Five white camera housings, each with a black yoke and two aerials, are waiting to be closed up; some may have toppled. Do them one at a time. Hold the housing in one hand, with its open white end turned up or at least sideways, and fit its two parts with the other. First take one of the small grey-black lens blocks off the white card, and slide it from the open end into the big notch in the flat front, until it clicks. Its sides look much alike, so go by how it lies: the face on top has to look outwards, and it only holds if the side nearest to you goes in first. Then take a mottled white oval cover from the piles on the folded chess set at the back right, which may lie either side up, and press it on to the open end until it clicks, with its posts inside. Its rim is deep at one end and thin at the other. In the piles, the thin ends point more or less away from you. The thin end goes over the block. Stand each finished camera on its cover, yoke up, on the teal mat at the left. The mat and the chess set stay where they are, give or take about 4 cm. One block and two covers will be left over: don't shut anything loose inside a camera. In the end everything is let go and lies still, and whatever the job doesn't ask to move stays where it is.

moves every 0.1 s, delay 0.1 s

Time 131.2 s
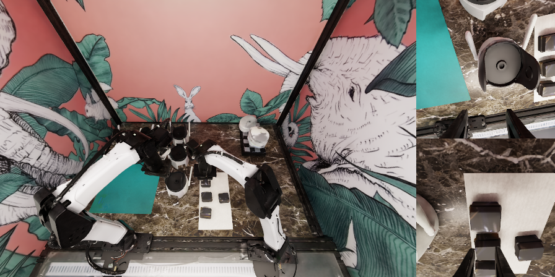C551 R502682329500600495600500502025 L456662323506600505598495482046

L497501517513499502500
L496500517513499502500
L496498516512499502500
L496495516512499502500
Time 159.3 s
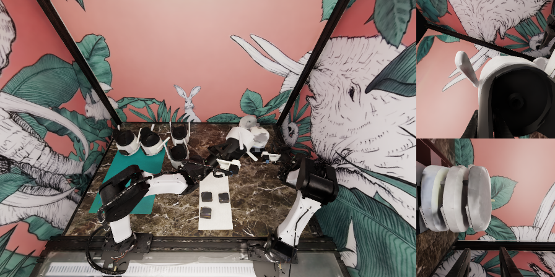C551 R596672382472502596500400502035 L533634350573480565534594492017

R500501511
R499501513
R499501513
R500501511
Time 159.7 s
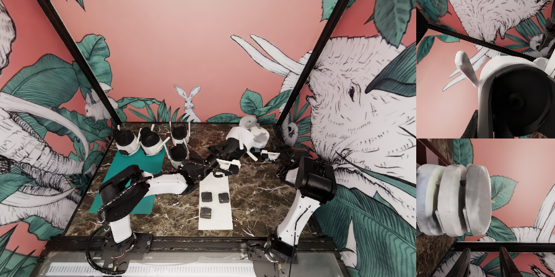C551 R595672384472502596500400502035 L532634350573480565534594492017

R501502508
R501502506
R501502505
R501501505
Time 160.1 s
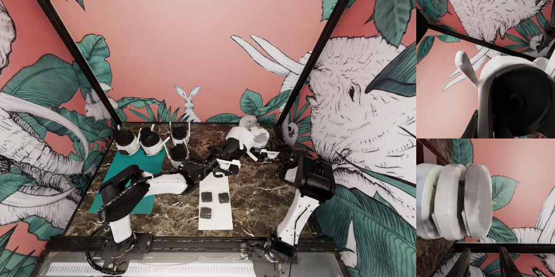C551 R595673386473502596500400502035 L532634350573480565534594492017

R501500504
R501500503
R501501502
hold
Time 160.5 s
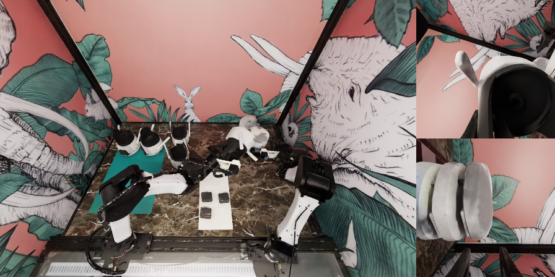C551 R595673386473503596500400503035 L532634350573480565534594492017

hold
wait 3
R492499501501499500500
R485499502501497500500
R486499502
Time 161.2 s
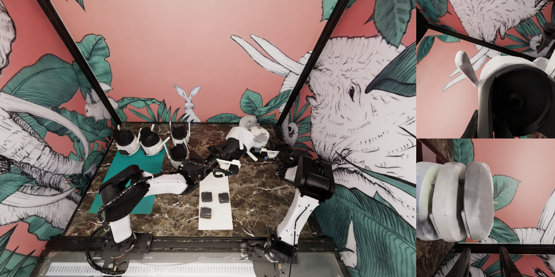C551 R594673387472503596500400503035 L532634350573480565534594492017

R486499501501497500500
R489498501
R489498501501498500500
R491498500
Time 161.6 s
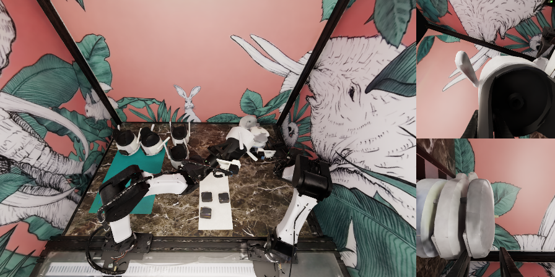C551 R589673388469503595500400503035 L532634350573480565534594492017

R493498500501498500500
R493498500
R491498500501498500500
R489498500
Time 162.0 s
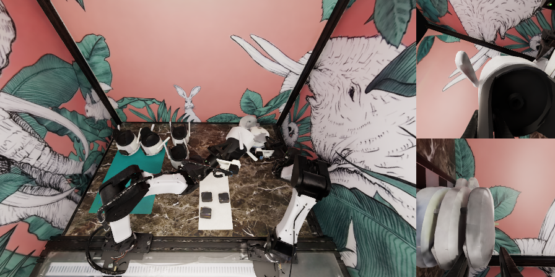C551 R587673388467503594500400503035 L532634350573480565534594492017

R492498500
R496498499
R499498499
R499498499
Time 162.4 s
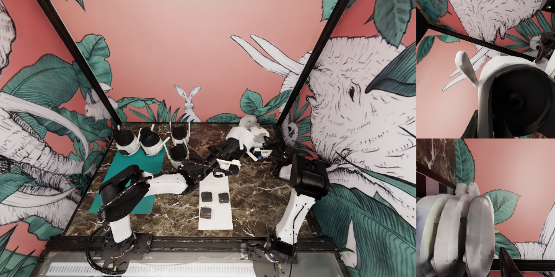C551 R585673389466503594500400503035 L532634350573480565534594492017

R499498499
R499498499
R499498498
R499498498
R500499498
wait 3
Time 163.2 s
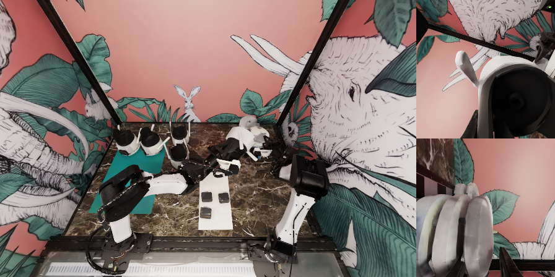C551 R584673389466502594500400503035 L532634350573480565534594492017

hold
hold
hold
R499489501505499498465
R498479503510499496465
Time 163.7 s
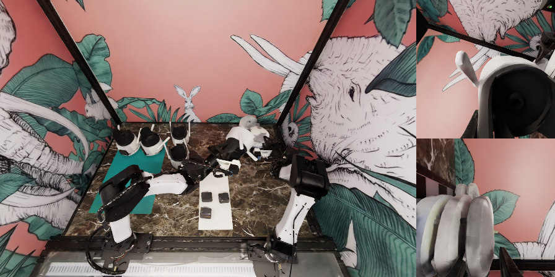C551 R584673388466502594500400502027 L532634350573480565534594492017

R498479503510499496482
R499483503508499497483
R500473503505499498485
R500461503504499498486
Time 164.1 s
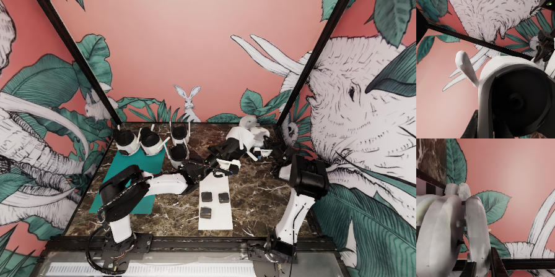C551 R584669388466496594498400495015 L532634350573480565534594492017

R509447504499499504486
R518435504496498509490
R523442503491497514490
R528457499486496519490
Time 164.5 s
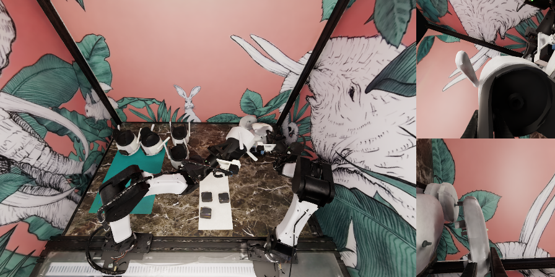C551 R586655389465495594501400495014 L532634350573480565534594492017

R522476496482495522490
R515484494480494524490
R505484491480494524490
R499479489482494523490
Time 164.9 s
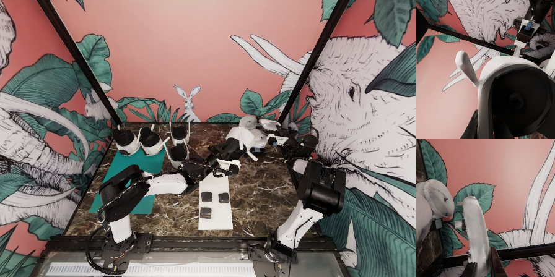C551 R595648389465502594521403510014 L532634350573480565534594492017

R489476488483495522490
R483477489483495522490
R474480490482495521490
R468482491482494521490
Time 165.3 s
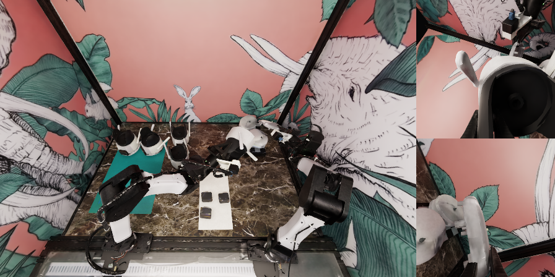C551 R593645386461510592541413527014 L532634350573480565534594492017

R462483492481494521490
R462482492481494520490
R466480492481495520490
R469479492481496520490
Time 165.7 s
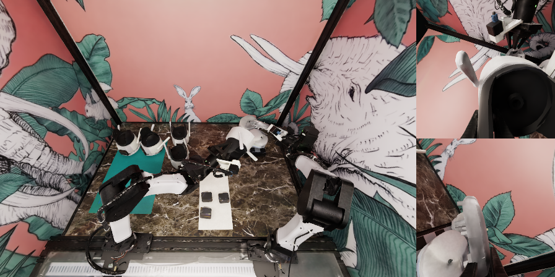C551 R582643384453519586555430545014 L532634350573480565534594492017

R473478492480497520490
R475477491480497520490
R478474488481497520490
R479473485481497520490
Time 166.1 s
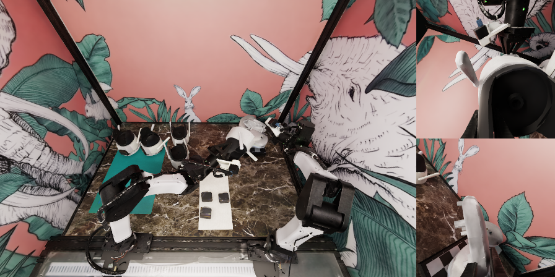C551 R574640383447526581565451558014 L532634350573480565534594492017

R478474480484497518490
R478476478488497515490
R479478477491496512490
R483482481494496509490
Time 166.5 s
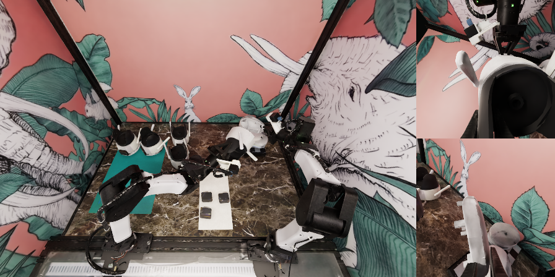C551 R570636380443529577572472564014 L532634350573480565534594492017

R485489483496497506490
R487493484497497504490
R487495484498497503490
R488493485500497502490
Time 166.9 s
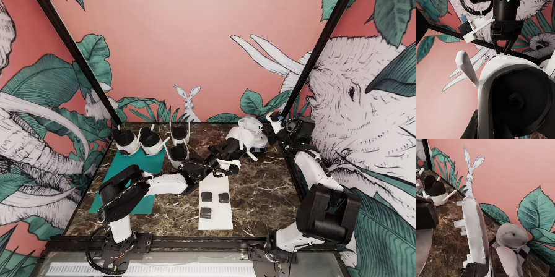C551 R567635376441530575573479565014 L532634350573480565534594492017

R489492486501497501490
R489491486502497501490
R491490489502498500490
R493489492502498500490
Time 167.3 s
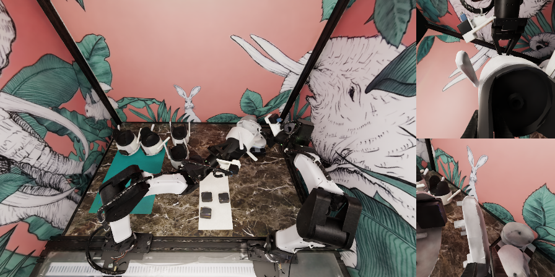C551 R565636374440530574573481566014 L532634350573480565534594492017

R494488495503498500490
R496489495503498500490
R496489495503498500490
R496489495503498500490
R496490496503498500490
